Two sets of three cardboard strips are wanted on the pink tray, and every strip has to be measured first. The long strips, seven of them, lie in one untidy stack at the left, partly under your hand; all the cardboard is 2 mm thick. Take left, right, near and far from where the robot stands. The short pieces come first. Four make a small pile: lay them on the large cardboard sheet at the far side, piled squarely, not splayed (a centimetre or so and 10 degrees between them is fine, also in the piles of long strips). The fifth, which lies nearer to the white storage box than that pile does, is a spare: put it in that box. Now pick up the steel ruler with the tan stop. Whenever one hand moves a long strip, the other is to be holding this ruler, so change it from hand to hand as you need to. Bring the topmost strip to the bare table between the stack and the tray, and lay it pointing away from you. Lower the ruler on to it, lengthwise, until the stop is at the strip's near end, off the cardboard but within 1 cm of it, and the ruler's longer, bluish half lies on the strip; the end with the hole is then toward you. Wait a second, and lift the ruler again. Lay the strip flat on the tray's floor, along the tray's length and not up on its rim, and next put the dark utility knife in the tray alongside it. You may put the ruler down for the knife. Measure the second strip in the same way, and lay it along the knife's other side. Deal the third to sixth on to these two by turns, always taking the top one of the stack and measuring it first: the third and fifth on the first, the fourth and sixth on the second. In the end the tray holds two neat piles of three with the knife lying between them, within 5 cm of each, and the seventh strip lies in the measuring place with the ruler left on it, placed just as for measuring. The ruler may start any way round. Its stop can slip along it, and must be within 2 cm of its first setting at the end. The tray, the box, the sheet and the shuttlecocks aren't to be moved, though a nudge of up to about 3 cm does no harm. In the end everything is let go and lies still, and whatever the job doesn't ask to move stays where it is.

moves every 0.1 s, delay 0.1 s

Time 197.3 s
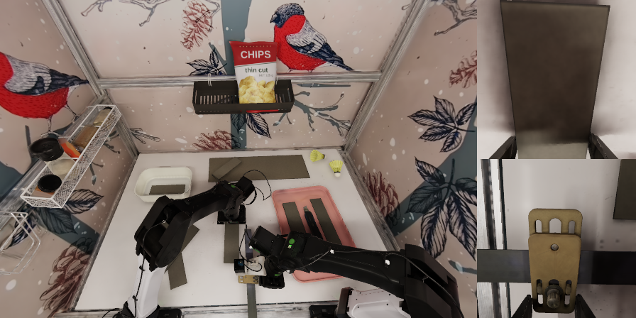C547 R517691294469595492498508600033 L492702348499599511600501502056

L506503495
L506503494
L506503494
L505503494
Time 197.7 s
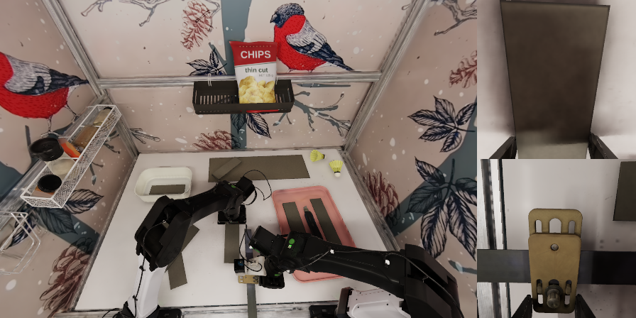C547 R517691294469595492498508600033 L493702348498599511600501502056

L504501496
L503499498
L503499499
L503499499
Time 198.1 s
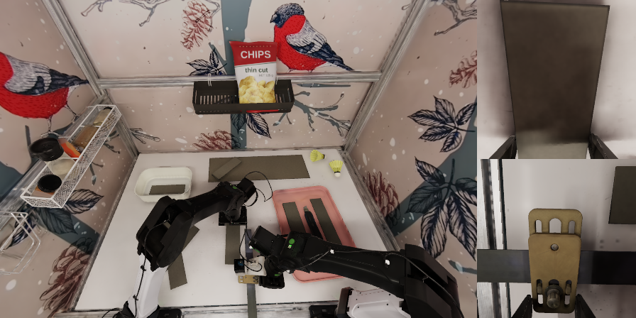C547 R517691294469595492498508600033 L493703347499599510600501502056

L502499500
L502498500
L501498501
L501498501
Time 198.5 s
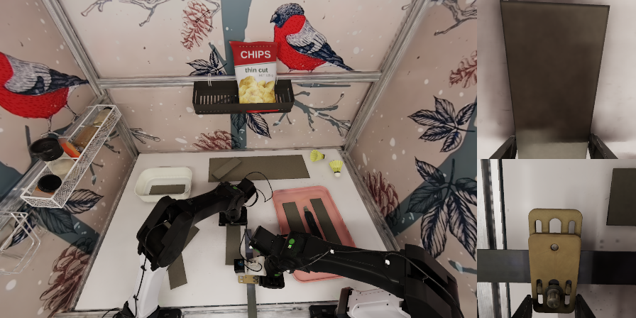C547 R517691294469595492498508600033 L494703347499600509600501502056

L501498502
L501498501
hold
hold
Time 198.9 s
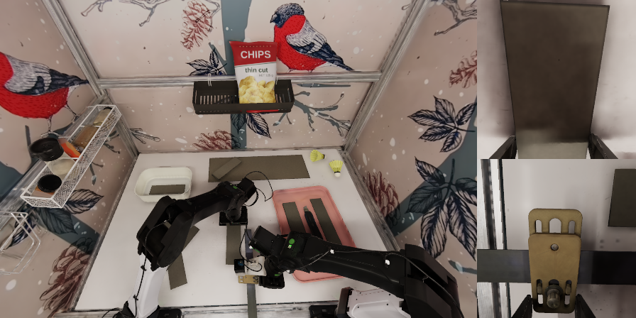C547 R517691294469595492498508600033 L494702347499600509600500502056

hold
L499500500500500500519
L500500500500500500519
L500500500500500500513
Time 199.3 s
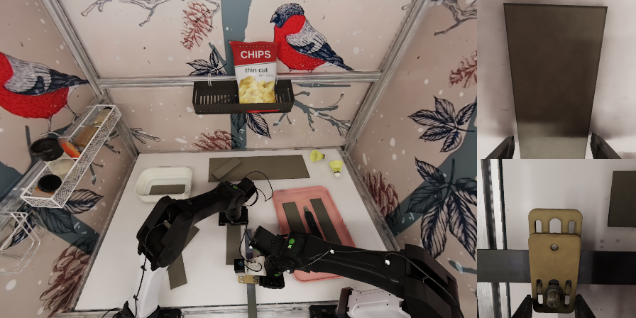C547 R517691294469595492498508600033 L494702347499600509600500502067

hold
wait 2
R492501504 L500490500
R483503509 L499479500
R467506517 L500466501501500500508
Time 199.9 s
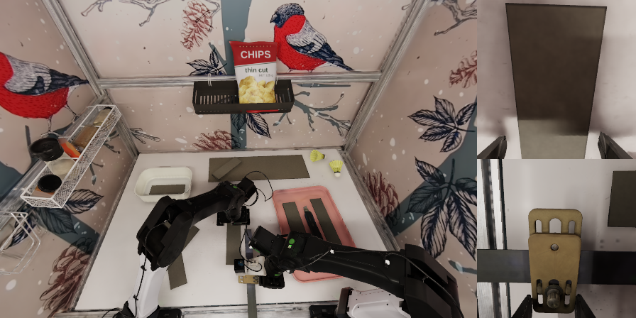C547 R516692294470595491498508600033 L494702347499600509600501502073

R453507525 L499456500501500500508
R456510524501500503490 L498458499501500500506
R465513518502500504490 L497463497
R480513510501500503490 L496474496
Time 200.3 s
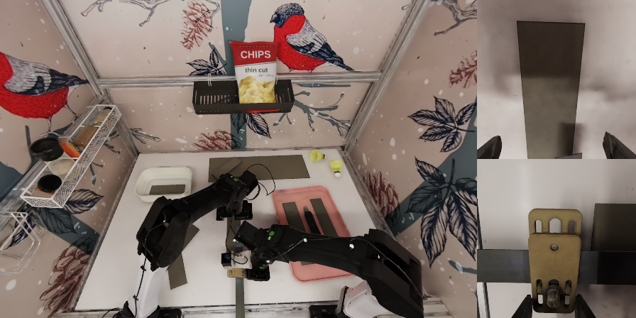C547 R506696300471595491499509600033 L495692348499600508600501502083

R486511506501500503490 L496482496
R488510505501500503490 L497485497
R490511503 L498486499
R493514502 L499485501503500498500
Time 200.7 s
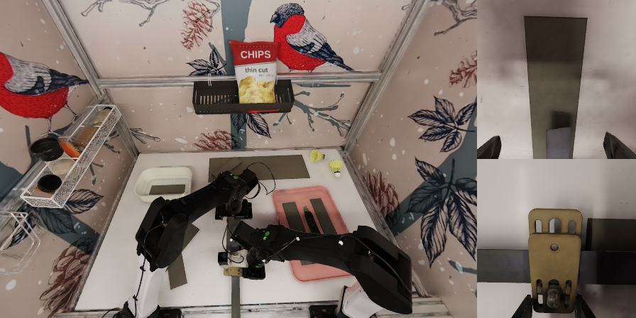C547 R504698301469595492498508600033 L494691347497600507600502502083

R496515500 L499485501503500498500
R496511500 L499487501503500498500
R496508500 L499492501
R495506501
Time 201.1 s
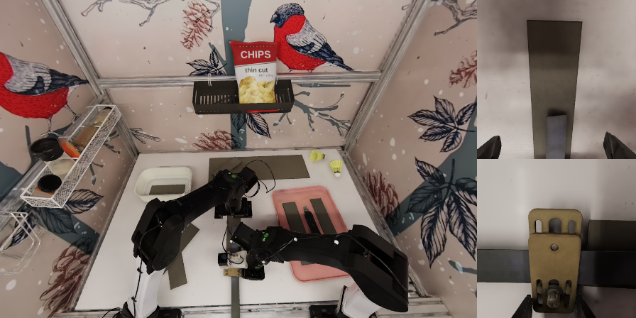C547 R504700301469595492498508600033 L494687347500600510600500502083

R496506500 L498503500
R496507500 L498504500
R496507500 L498504500
R497506500 L499504500
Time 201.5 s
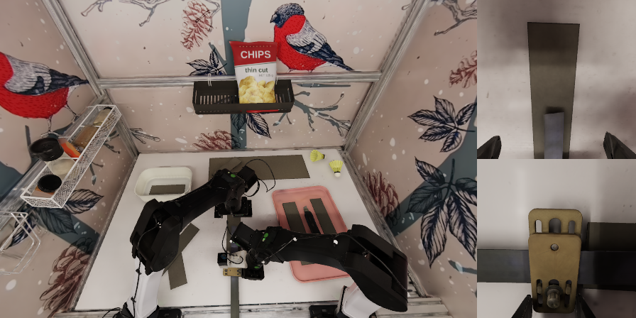C547 R503701301469595492498508600033 L494687347500600510600499502083

R498502500 L499504500
R499501499 L499504500
R499501498 L499504500
L499504500
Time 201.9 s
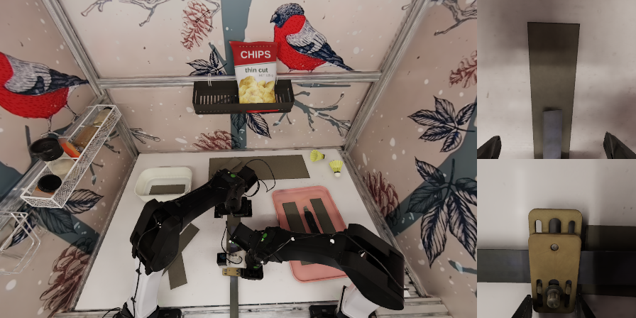C547 R503701302469595492498508600033 L494687347500600510600500502083

L499503500
L499503500
L500502500
L500502500
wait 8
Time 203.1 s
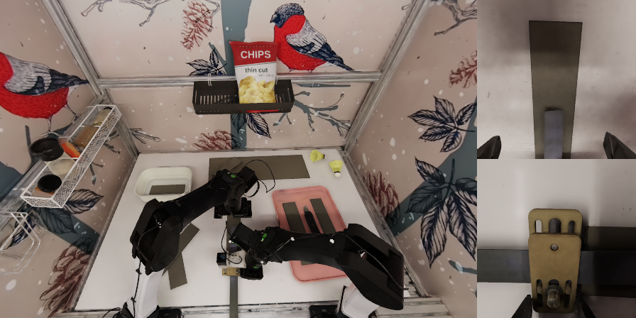C547 R503702302469595492499508600033 L494687347499600510600500502083

hold
hold
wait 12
R500492500502500498490 L498500495497500500500
R500485500505500497490 L496501490494500501500
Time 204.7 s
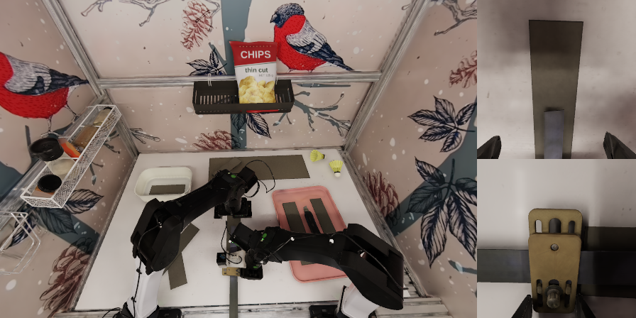C547 R502701302469595492499508600033 L494688347499600509600501502083

R497475503509500494490 L494503484490500502490
R495468506513499492490 L493504478487500502490
R488468515514500493490 L492504474485499502488
R487474522513501493490 L490503472484499502493
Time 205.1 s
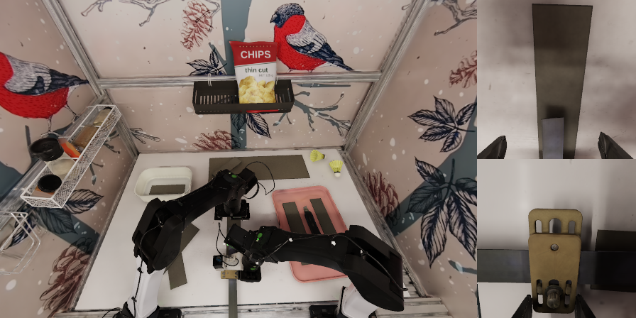C547 R501696299474596491496508600033 L493689344497600503600503502072

R490484523511502493490 L490503471483499502490
R492489521510502492490 L489503471483499502494
R495489517510502494490 L489503471482498503491
R495489516510501496490 L488503471482498503493
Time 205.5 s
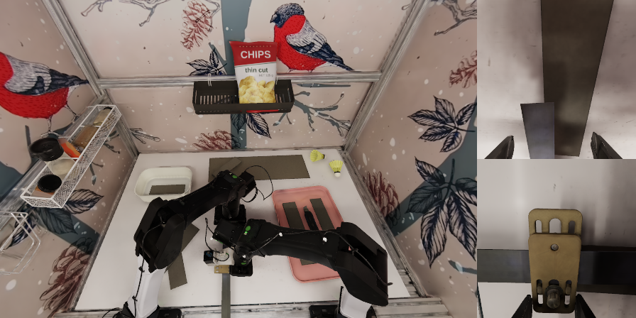C547 R496693302480598494497506600033 L490690337494599490600506502060

R498490514510501498490 L489502474484499502493
R499491514510501499490 L491500477487499501500
R498491513510501500490 L493499483490499501500
R497491514510501501490 L494499486492499501500
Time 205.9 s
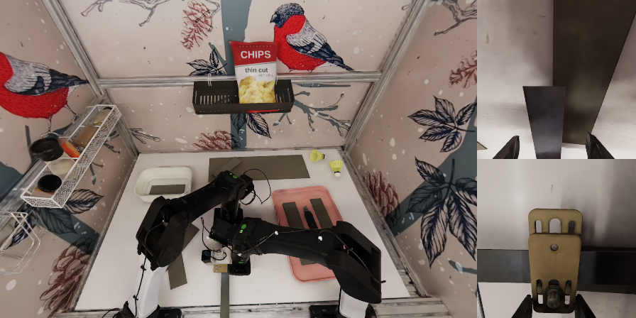C547 R496692303483598493498506600033 L488691333492598480600509502052

R497491514510500501490 L495499488493499501500
R497491513509500501490 L495500489494499501500
R497491511508500502490 L496500490494499501500
R497493508506500502490 L496500491495499500500
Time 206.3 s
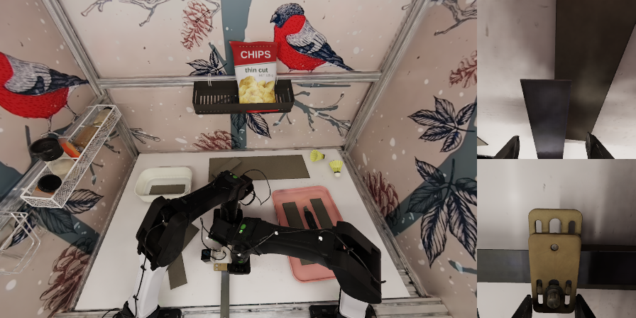C547 R496692304484599498498502600033 L488690331491597478600509502052

R498494505504500502490 L496500492495500500500
R498494503 L497500494497500500500
R498494501 L497501495
R498496500 L498501497
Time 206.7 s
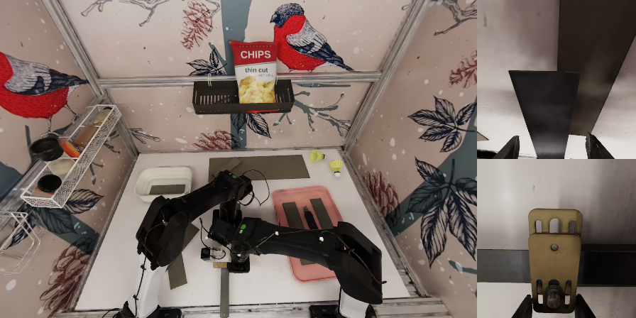C547 R495691306484599502498498600033 L487690330492596474600509502052

R499498499
hold
hold
hold
L500499501500500500461
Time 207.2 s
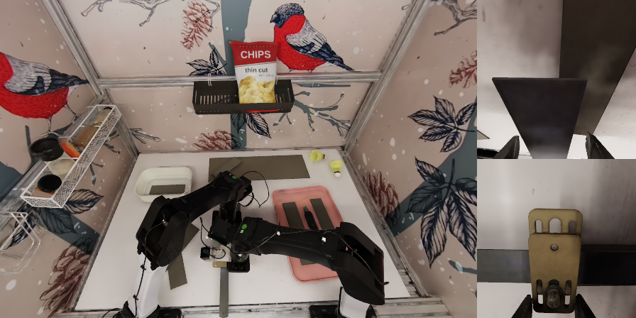C547 R495690306483598503498497600033 L487691329491596473600510502052

L500499501500500500461
L500499501500500500480
L502499500500500499487
L502499501500500499487
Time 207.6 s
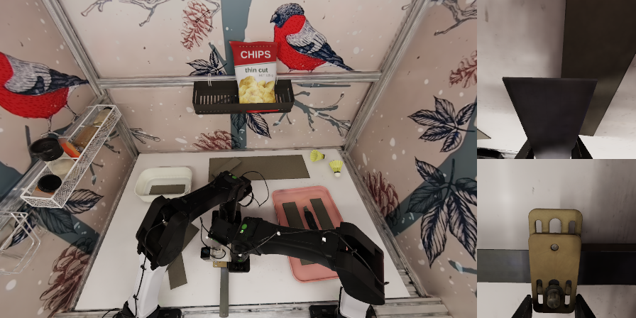C547 R495690306483599503499497600033 L486691329491596473599510502027

L502499501500500499487
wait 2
R499500500499500500520
R499500500499500500520
R499500500499500500515
hold
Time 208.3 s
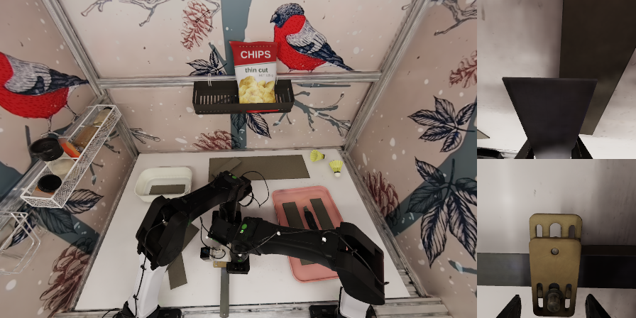C547 R495690306482598502498498600051 L487691329492596473600509502027

R502501501
R502502501
R512501501500500499507 L493500501
R522500502500500499507 L487499501
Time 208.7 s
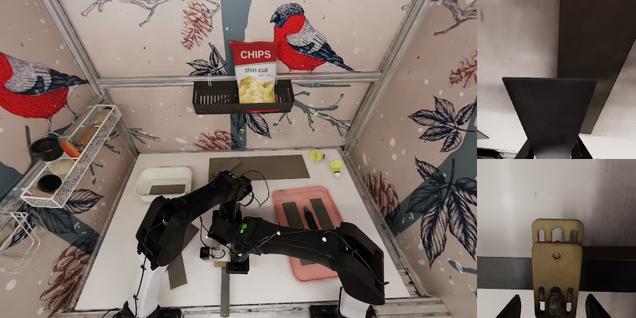C547 R495689306482598502498498600054 L487690329492596473600509502027

R533499510500506499512 L471497501
R540499518500513499508 L457494499
R531500531500527500505 L446488500
R520503537499537500500 L442483503504502499490
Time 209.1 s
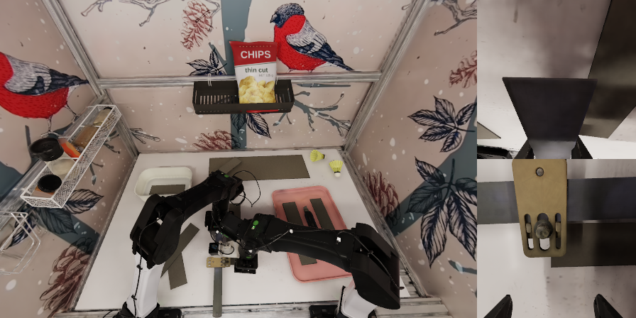C547 R502688309481598503505497600065 L478691329492595469599510504027

R509505541499544500500 L441483504505503499490
R503505545499549500500 L441486503504504500490
R498508548500552500500 L448490501504505501490
R498511548499553499500 L454491500503505502490
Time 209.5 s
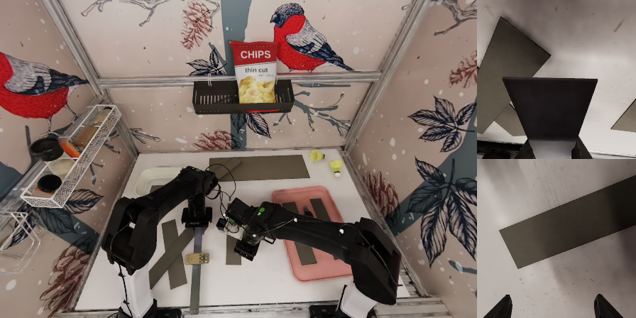C547 R503686323481598511548500588065 L458687331495595470599508507027

R496513546500554499507 L467493499503506502490
R494514545500554499507 L476494499503505501490
R494516540500554498508 L486496496502505501490
R495517538500553497505 L491496496502504502490
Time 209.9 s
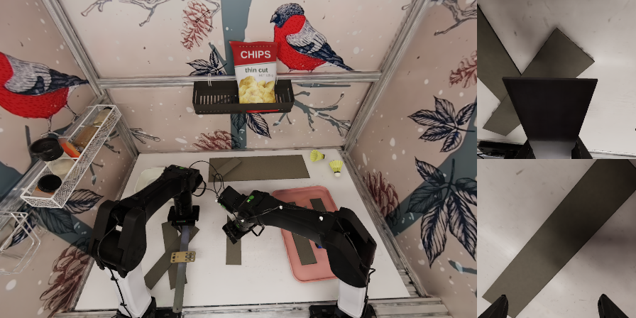C547 R498687335484597519580502560073 L450686332494596471600508505027

R499518532499548496506 L495496497502503502490
R503518527499544496500 L495496497502502502490
R508519519499536495500 L496496496502501502490
R511520515499529494500 L496496496502501502490
